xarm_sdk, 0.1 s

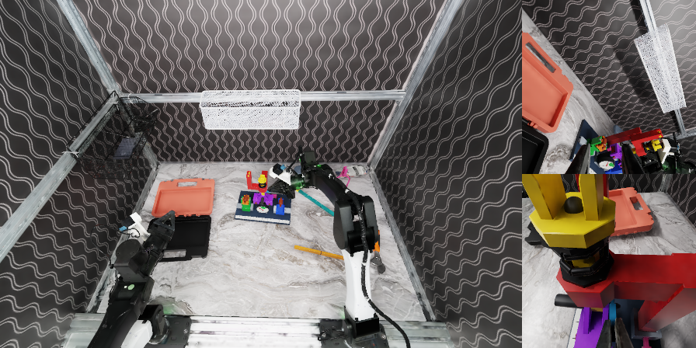R 467 -55 149, 3 89 -45, 100 -4 -1, 5. L 293 285 223, 99 -14 -9, 1 -47 88, 28. Camera -82 -44 870, 66 4 -75, 3 -100 -3
right.set_servo_cartesian([466.6, -55.3, 149.0, -178.7, -63.4, 86.4])
right.set_gripper_position(42)
left.set_servo_cartesian([293.0, 285.5, 223.4, 95.6, -27.4, 79.3])
left.set_gripper_position(252)

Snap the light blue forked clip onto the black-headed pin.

right.set_servo_cartesian([467.5, -72.1, 144.0, -174.8, -62.3, 82.5])
right.set_gripper_position(0)
left.set_servo_cartesian([293.0, 285.3, 223.6, 95.5, -27.4, 79.4])
left.set_gripper_position(253)
